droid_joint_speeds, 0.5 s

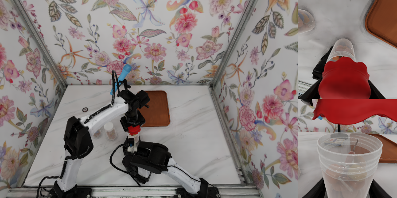R joints 68 140 47 86 67 5, 291 20 38, 100 3 -3, 3 -100 2, 63. L joints -44 124 117 -82 2 -71, 303 11 142, 1 -2 -100, 46 -89 2, 69. Camera -131 -63 894, 64 -1 -76, -1 -100 0

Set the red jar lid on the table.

[0.00, 0.00, 0.00, 0.00, 0.00, 0.00, 0.52, 0.00, 0.00, 0.00, 0.00, 0.00, -0.01, 0.41]
